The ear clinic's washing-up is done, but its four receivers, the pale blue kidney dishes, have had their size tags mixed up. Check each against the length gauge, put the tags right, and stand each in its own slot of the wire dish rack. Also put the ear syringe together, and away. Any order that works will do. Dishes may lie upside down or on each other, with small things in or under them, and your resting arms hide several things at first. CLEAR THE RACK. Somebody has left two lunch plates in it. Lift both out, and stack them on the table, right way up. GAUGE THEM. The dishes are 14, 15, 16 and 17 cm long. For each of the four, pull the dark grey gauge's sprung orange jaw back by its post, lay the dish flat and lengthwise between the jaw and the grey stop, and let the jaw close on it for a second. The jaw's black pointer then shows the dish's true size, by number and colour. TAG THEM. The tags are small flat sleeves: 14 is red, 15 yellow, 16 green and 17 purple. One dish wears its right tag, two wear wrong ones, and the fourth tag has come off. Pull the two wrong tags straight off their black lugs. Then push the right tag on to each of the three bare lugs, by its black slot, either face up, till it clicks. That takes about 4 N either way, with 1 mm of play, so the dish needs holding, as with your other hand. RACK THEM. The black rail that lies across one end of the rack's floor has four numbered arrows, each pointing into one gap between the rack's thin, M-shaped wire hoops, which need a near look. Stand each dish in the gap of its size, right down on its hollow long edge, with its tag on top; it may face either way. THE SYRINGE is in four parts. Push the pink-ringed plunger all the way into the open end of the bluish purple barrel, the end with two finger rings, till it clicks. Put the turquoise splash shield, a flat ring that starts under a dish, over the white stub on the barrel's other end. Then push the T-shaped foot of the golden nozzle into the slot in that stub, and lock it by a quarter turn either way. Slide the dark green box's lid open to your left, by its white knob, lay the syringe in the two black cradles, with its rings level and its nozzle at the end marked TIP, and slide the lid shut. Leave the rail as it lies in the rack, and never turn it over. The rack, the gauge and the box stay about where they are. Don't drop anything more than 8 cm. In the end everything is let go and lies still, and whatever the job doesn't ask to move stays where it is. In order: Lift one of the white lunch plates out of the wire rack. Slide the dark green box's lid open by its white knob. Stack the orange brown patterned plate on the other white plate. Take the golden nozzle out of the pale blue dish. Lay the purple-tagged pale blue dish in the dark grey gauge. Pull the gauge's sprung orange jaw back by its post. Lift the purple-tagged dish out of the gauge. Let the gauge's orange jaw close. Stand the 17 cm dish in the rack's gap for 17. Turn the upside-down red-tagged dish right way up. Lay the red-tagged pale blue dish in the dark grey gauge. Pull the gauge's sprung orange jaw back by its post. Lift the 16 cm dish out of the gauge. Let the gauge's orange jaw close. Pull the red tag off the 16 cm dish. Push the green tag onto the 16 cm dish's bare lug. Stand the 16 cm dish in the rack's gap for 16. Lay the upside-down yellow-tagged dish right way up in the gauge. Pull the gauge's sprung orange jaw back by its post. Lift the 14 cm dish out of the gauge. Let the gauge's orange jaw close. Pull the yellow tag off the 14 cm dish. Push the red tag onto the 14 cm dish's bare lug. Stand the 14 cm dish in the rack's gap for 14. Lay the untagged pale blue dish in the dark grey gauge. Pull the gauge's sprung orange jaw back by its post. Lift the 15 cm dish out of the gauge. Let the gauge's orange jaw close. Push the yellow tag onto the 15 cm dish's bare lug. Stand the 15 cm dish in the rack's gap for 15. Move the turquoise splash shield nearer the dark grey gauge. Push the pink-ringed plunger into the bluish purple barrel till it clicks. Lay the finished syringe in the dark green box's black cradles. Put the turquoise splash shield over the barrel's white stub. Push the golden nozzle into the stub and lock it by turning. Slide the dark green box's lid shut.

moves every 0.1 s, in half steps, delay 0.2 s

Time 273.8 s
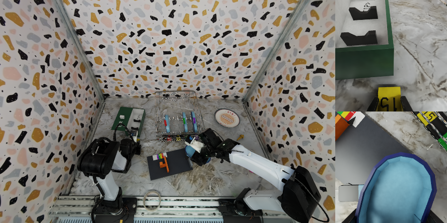C550 R539697338461589524554501584069 L452716366515554583598501481024

L497482488492500501490
L515464461483502502490
L531446441476506502490
L560444410475508503490
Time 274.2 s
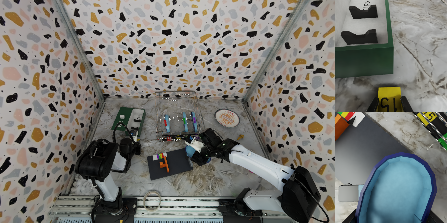C550 R539697338461589524554501584069 L452715365515556581598501481024

L574460388469508504490
L586478379474508505490
L584482385481504505490
L586472399492502501490
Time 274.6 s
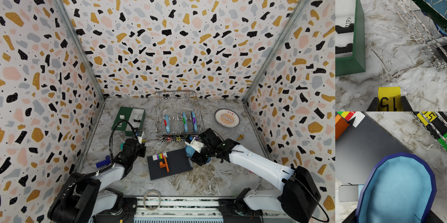C550 R539697338461589524554501584069 L466701353525558578595499470024

L590460410500500497490
L596454415506500492490
L602452417509502489490
L609464418509504485490
